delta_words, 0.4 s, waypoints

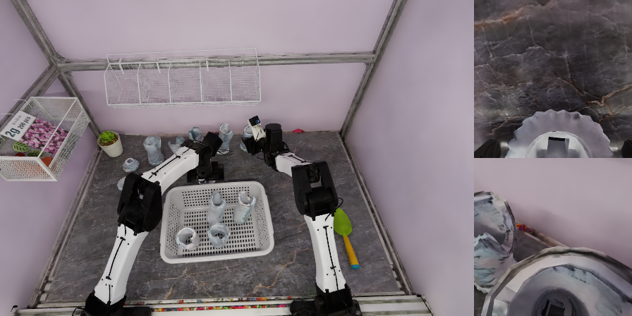R 48 774 762, -50 36 79, 83 -4 55, 56. L -127 836 591, -1 96 27, 100 -1 8, 89. Camera 876, -1 77 64, 100 1 0

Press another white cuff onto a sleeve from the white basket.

R right 3 down 21 near 3 tipnear 2 tipright 1 open 27 L left 1 down 8 near 2 tipaway 0 open 1
